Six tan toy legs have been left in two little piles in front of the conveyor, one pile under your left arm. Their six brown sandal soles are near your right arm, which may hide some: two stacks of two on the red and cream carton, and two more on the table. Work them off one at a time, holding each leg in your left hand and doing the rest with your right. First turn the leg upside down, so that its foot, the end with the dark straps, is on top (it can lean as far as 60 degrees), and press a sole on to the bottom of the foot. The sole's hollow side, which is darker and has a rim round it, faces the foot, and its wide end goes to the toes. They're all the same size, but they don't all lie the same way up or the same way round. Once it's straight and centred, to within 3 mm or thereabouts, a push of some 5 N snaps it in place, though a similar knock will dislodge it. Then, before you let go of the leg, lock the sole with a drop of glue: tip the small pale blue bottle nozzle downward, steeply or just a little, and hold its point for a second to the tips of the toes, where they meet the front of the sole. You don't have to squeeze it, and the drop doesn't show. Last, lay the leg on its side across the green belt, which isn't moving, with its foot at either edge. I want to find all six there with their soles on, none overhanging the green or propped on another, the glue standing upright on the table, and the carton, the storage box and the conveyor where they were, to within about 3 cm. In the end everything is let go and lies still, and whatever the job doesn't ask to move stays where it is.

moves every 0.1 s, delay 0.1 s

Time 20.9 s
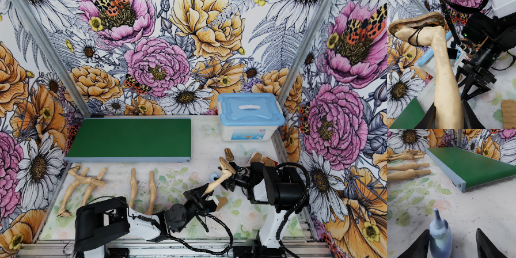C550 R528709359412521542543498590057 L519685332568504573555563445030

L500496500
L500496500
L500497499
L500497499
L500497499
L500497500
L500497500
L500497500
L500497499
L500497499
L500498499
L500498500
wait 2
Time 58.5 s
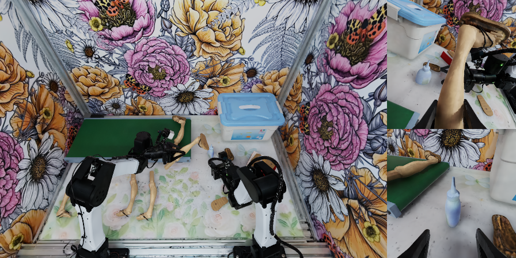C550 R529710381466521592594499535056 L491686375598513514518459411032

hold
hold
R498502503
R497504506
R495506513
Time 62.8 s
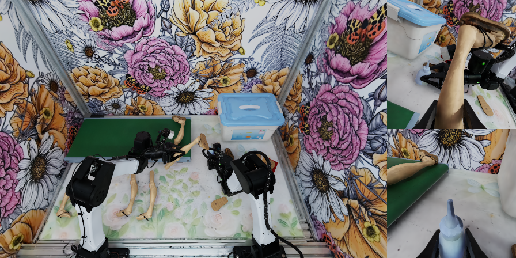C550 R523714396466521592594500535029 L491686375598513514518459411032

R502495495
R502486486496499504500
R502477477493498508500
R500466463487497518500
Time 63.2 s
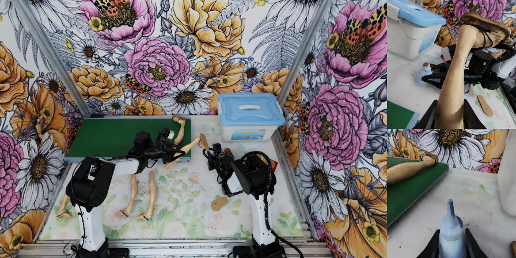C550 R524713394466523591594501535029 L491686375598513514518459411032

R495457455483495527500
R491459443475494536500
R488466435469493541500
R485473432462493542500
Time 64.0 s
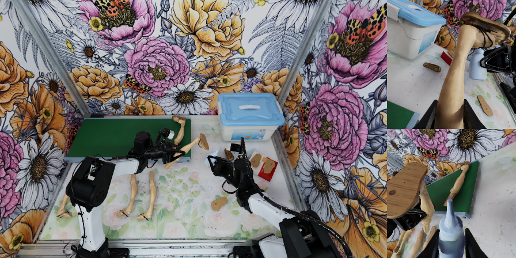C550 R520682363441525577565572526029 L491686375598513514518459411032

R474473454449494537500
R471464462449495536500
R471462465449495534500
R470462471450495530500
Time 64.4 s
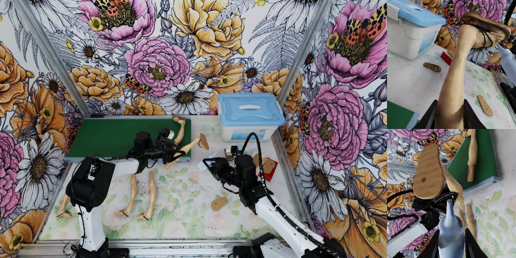C550 R512671353427531561533594491029 L491686375598513514518459411032

R470461475453494527500
R473467486462494521500
R476475493471494516500
R484491500480496509500
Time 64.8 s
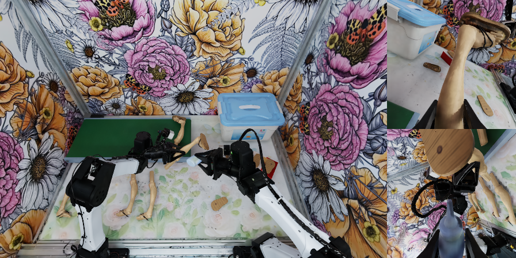C550 R502658350416532544508588453029 L491686375598513514518459411032

R489500504488497505500
R494503503493497503500
R497501502496498502500
R498494499499498502500
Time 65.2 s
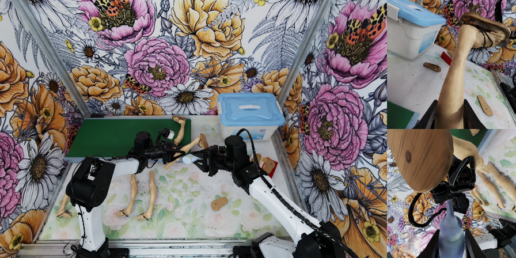C550 R499662352415535539507581442029 L491686375598513514518459411032

R499489498501498502500
R499488497502498502500
R499488497502498502500
R499488497502498502500
R499488497502498502500
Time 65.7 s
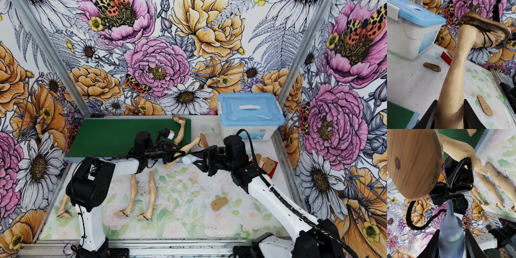C550 R499662352415536539507581442029 L491686375598513514518459411032

R499489497502498502500
R500493497
R501496497
R501497498
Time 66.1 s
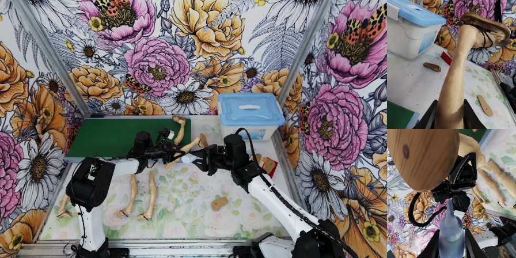C550 R499660352414534537507581442029 L491686375598513514518459411032

R502497499
R502498500
hold
hold
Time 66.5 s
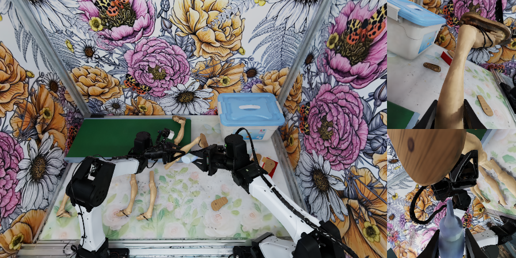C550 R499659351413533537507582443029 L491686375598513514518459411032

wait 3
R501501501501499500500
R503504504
R504507506
R504509509
R504512510499499499500
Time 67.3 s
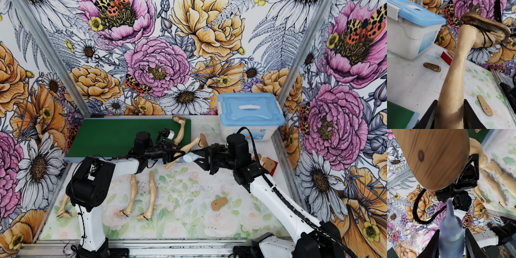C550 R501659353413532538506583444029 L491686375598513514518459411032

R502512511
R501510511
R499506509
R499504509 L501499499
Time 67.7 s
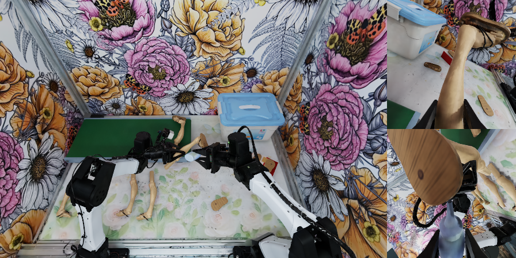C550 R501661355413533536507582442029 L491687376598513514518459411032

R500504508 L501498498
R500504507 L502498498
R500504507 L501498498
R500504507 L501498499
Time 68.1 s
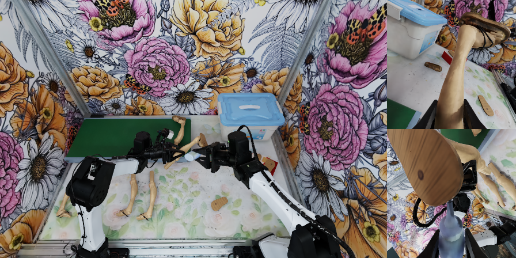C550 R501661355413533536507581442029 L491687376598513514519458411032

R500504507
R501503507
R500501505
R500499502
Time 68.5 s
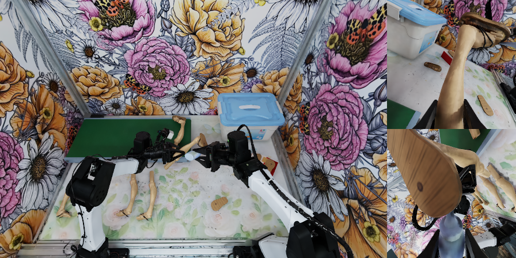C550 R502662356413534536507581442029 L491687376598513514518458411032

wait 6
R498499498500501500500
R498500497500502500500
R497498490
R496497482498502500500
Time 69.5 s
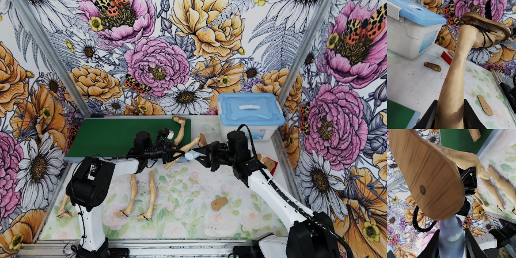C550 R501662357414534538507582443029 L491687376598513514518458411032

R500492474503500499500
R504490469507499497500
R513495478519500492500 L491501505500497501490
R518503487529501487500 L484503508500493502490
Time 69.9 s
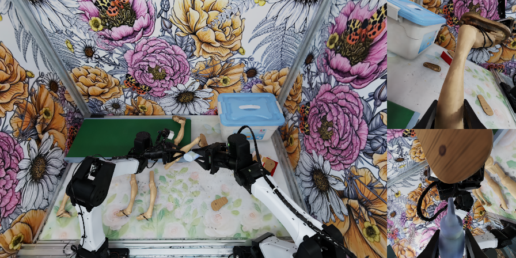C550 R502654351414529542507588454029 L491687375598513513518459411032

R524525500537503479500 L466505514498487504490
R527537510543505474500 L447507521498480506490
R529542519546507470500 L430506527497474508490
R531538527549508468500 L422507529497472509490
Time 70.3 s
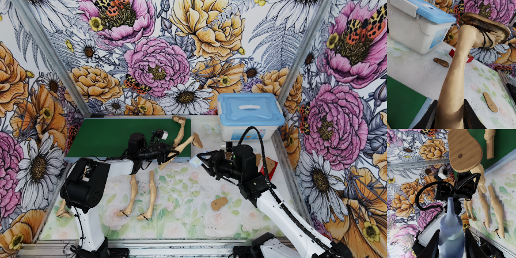C550 R507662350420528553523596484029 L481689378595517525530458414032

R530531534550509466500 L420510527496471509490
R527529539550509464500 L419513526495471510490
R525533545546510460500 L419516524493471510490
R524534548543511458500 L419515524492472510490
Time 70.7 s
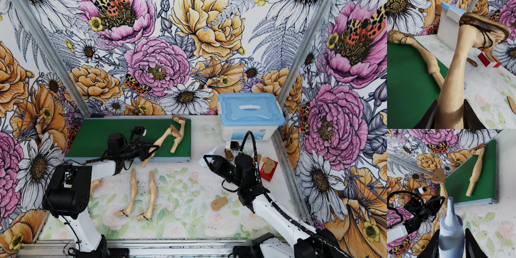C550 R516677363436524573558578525029 L452691388580527554560459431032

R522536553539512456500 L418514523492472510490
R522538556536512455500 L418514523492472511490
R519542557530511457500 L417510525492472511490
R516538559526510460500 L417505527493472511490
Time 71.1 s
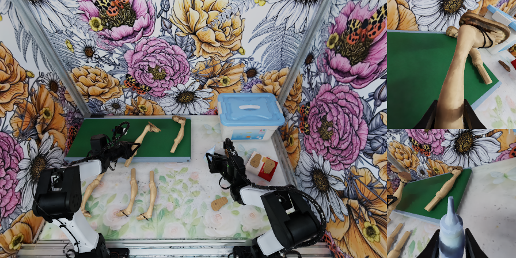C550 R520693377451526584584541536029 L429696393561539569579460453032

R511526552521507469500 L415505527493472511490
R507523541516506477500 L414510525491472511490
R506518524510504487500 L414518524488472511490
R504519513505503493500 L414523522486472510490
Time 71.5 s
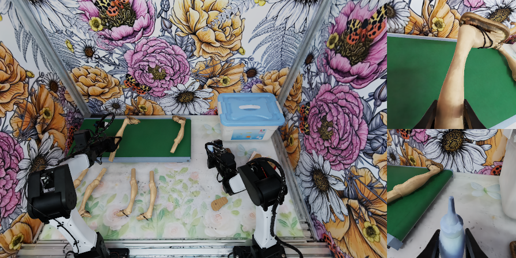C550 R522706394465522591594504535029 L400694403532548582594470482032

R504519504502501497500 L414525520485472509490
R503519502500501498500 L413523519485472509490
R503517500 L415521519486473509490
R503515499498501500500 L418519519487475508490
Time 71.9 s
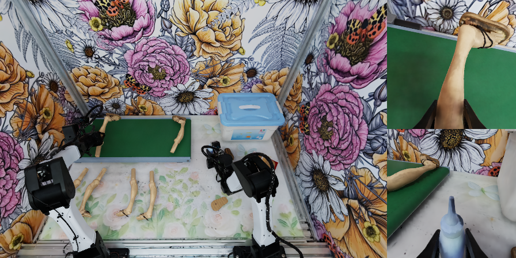C550 R522711396466522592594500534029 L377697409508558581597477507032

R503510498 L433519516490480506490
R503509498 L446520514492484504490
R502508498 L466525508494489502490
R502509498497500500500 L479528506496492501490
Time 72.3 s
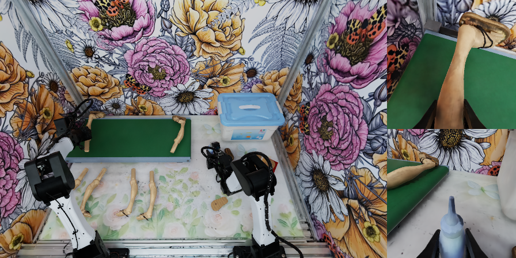C550 R522712396467521592594499534029 L358700416490564576596486525032

R502510497497500500500 L488529503497495499490
R503510497496500500500 L490527503498496499490
R502510497496500500500 L491522503499496499490
R502508497497500500500 L491518503500496499490
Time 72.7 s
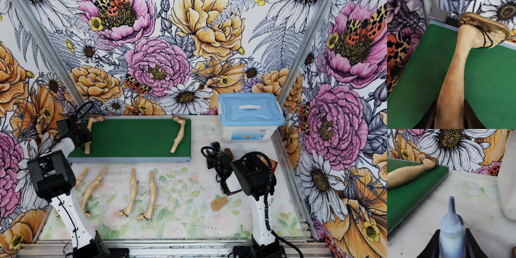C550 R523712396467521592594499534029 L356707416488567573595487528032

R501508497497500500500 L491514503500496500490
R501508497 L491512503501496500490
R501506497 L492511502501496500490
R501505497 L492511502500496500490
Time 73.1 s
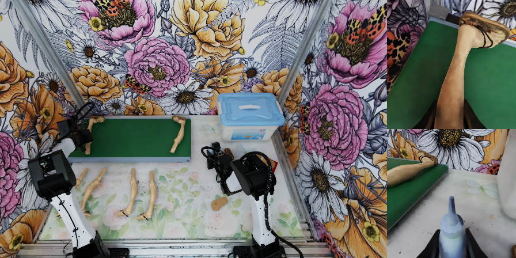C550 R523713396467522592594500534029 L356708416488567573595487528032

R501504498 L492512501500497499490
R501502498 L492513501500497499490
L494512501500497499490
L494507500
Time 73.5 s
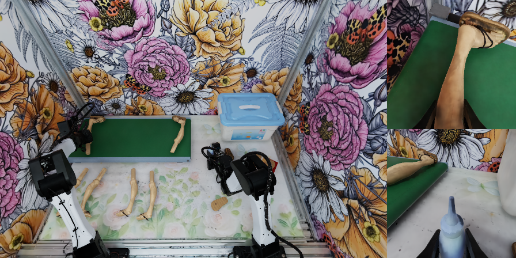C550 R523714396467523592594500533029 L355709416487567573595487529032

L496501500
L498499500
hold
hold
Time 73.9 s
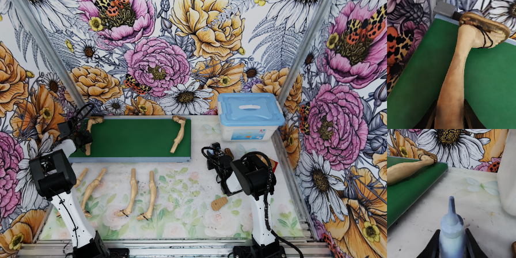C550 R523714395467523592594500533029 L354710416486567573594487531032

hold
hold
R500501500499500500526 L501501500500500500527
R500501500499500500526 L501500500500500500527
R499499501500500500515 L501501500499500500524
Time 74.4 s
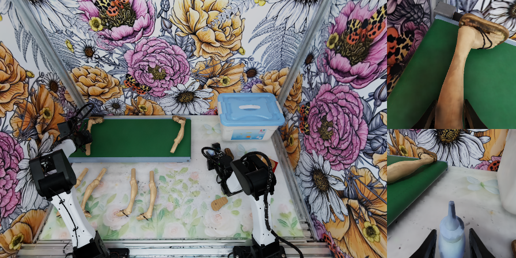C550 R524715395468525591594500533053 L354710417485566574594487531057

R498495502 L502503498
R498494502 L502504497
R498494502 L502504497
R500491499503500501500 L503500495
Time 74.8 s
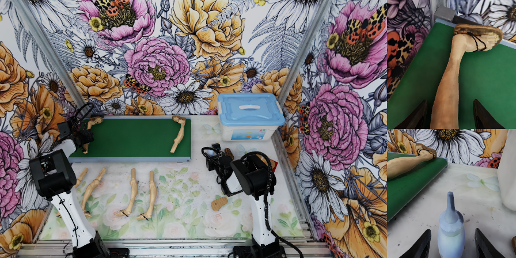C550 R524715395468526591594500533054 L354710417485566574594487531058

R501488495504500501500 L504495493497501499500
R505489484502500501500 L505482489
R509488474500500501500 L507468485498501499500
R515488470495502501500 L515457477499500498500
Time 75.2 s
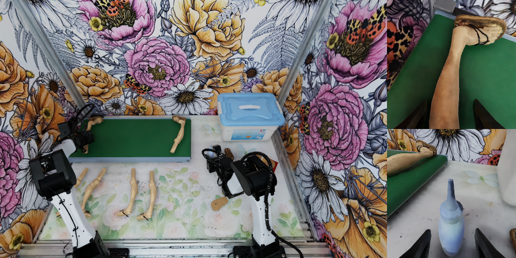C550 R525717390468528590594500533054 L355711414487570571594486531058

R519490472490504502500 L523450471499500497500
R525494477483508501500 L538461460496501495500
R530502480476510501500 L550476453493501492500
R533507481470512500500 L564494445489502491500
